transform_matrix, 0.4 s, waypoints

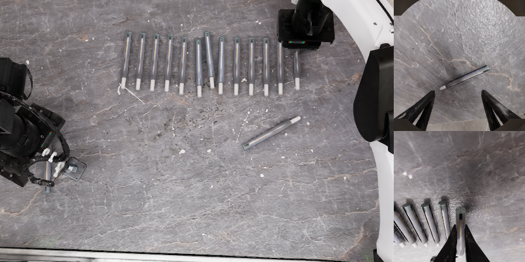R 464 -199 34, -2 -1 -100, -6 -100 1, 13. L 247 291 57, 7 -4 -100, -87 49 -8, 85. Camera 6 13 838, 33 -1 -94, -2 -100 0
right matrix: 0.998 -0.056 -0.015 0.464 -0.057 -0.998 -0.006 -0.199 -0.015 0.007 -1.000 0.034; gripper: 0.013
left matrix: -0.487 -0.870 0.074 0.247 -0.873 0.485 -0.040 0.291 -0.001 -0.084 -0.996 0.057; gripper: 0.085

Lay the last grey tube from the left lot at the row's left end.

right matrix: 0.998 -0.055 -0.015 0.464 -0.056 -0.998 -0.002 -0.197 -0.015 0.002 -1.000 0.034; gripper: 0.000
left matrix: -0.485 -0.874 -0.032 0.222 -0.873 0.485 -0.037 0.291 0.048 0.010 -0.999 0.056
